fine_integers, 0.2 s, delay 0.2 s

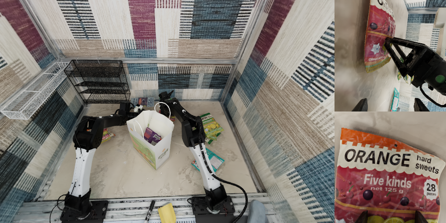R 571 -107 41, 46 -2 -89, -1 -100 2, 49. L 514 20 79, 21 -93 -31, 7 -30 95, 51. Camera -109 -69 807, 68 -3 -73, -4 -100 1
57124,-10708,4112,30328,-70,7434,4926,51417,2029,7913,18770,2169,1531,5093

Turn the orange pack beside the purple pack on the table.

53975,-10173,2347,31089,4346,5520,4988,51420,2028,7909,18765,2186,1537,5180
